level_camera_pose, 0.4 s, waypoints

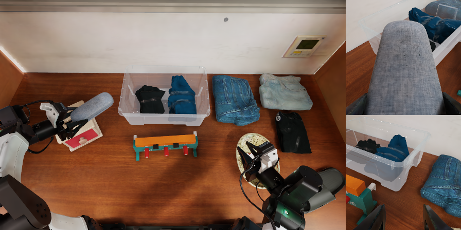R 240 595 198, -41 26 87, 89 -8 45, 32. L -331 607 321, 68 35 64, 67 4 -74, 61. Camera 820, 1 88 47, 100 -1 0
R560649300459526587589492545032 L417652330568535564567504426061

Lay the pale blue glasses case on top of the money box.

R560650299458526587590500543032 L390662327546536581588495452051
